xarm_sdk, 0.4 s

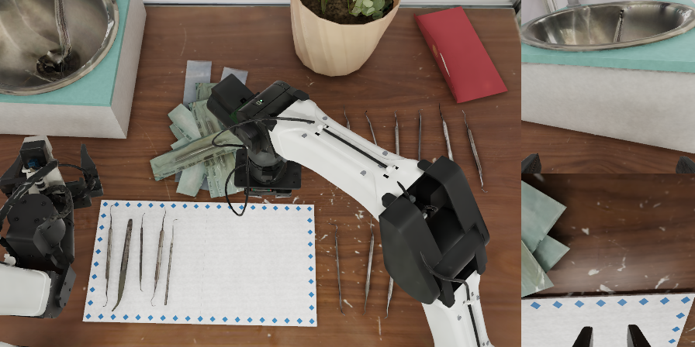R 309 -27 54, -3 -3 -100, -5 -100 3, 26. L 354 327 96, 95 22 -21, 20 -97 -10, 92. Camera -2 -1 850, 40 -1 -92, -1 -100 1
right.set_servo_cartesian([309.0, -27.1, 54.3, 178.4, 1.9, -2.8])
right.set_gripper_position(236)
left.set_servo_cartesian([354.3, 327.1, 96.5, -154.4, -76.8, -13.3])
left.set_gripper_position(850)

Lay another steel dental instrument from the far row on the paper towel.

right.set_servo_cartesian([349.6, -82.5, 64.2, 180.0, 0.8, -1.6])
right.set_gripper_position(242)
